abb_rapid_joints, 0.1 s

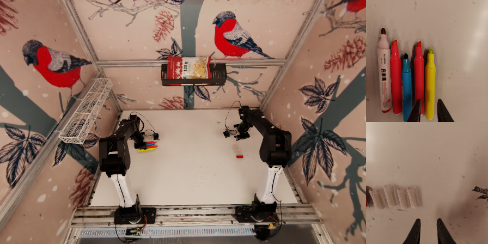R joints 0 122 100 -65 -3 -102, 422 -295 61, 5 6 -100, 98 21 6, 21. L joints 5 113 82 -57 11 84, 374 308 46, 4 -17 -98, -98 -19 -1, 21. Camera -118 64 881, 64 0 -77, -1 -100 0
T_ROB_R: MoveAbsJ [0.0,121.6,100.0,-64.5,-3.5,-102.0], vmax, fine, tool0;
T_ROB_R: g_MoveTo 21.4;
T_ROB_L: MoveAbsJ [5.3,112.9,82.4,-56.8,10.7,84.0], vmax, fine, tool0;
T_ROB_L: g_MoveTo 20.6;

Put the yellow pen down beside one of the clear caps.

T_ROB_R: MoveAbsJ [2.0,123.3,100.2,-65.8,0.4,-106.8], vmax, fine, tool0;
T_ROB_R: g_MoveTo 20.0;
T_ROB_L: MoveAbsJ [5.1,113.3,83.2,-58.5,10.6,84.2], vmax, fine, tool0;
T_ROB_L: g_MoveTo 19.7;
